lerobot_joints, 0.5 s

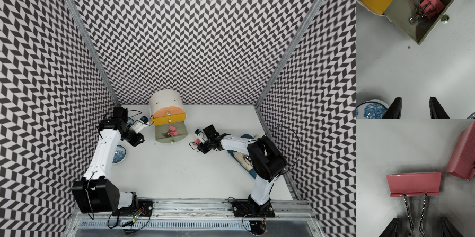R joints 30 107 60 -17 -5 -9, 352 -82 14, 32 30 -90, 65 -76 -2, 48. L joints 4 79 78 -70 17 41, 296 278 207, 31 -28 -91, -64 -77 1, 31. Camera -103 64 880, 63 1 -78, 1 -100 -1
{"right_j1.pos": 30.4, "right_j2.pos": 107.1, "right_j3.pos": 60.4, "right_j4.pos": -16.5, "right_j5.pos": -5.1, "right_j6.pos": -9.3, "right_grip.pos": 51, "left_j1.pos": 4.3, "left_j2.pos": 78.9, "left_j3.pos": 77.5, "left_j4.pos": -69.7, "left_j5.pos": 17.3, "left_j6.pos": 41.5, "left_grip.pos": 34}

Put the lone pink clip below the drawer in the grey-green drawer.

{"right_j1.pos": 30.4, "right_j2.pos": 107.4, "right_j3.pos": 60.8, "right_j4.pos": -16.1, "right_j5.pos": -5.1, "right_j6.pos": -9.2, "right_grip.pos": 50, "left_j1.pos": 4.3, "left_j2.pos": 78.9, "left_j3.pos": 77.5, "left_j4.pos": -69.7, "left_j5.pos": 17.3, "left_j6.pos": 41.5, "left_grip.pos": 34}
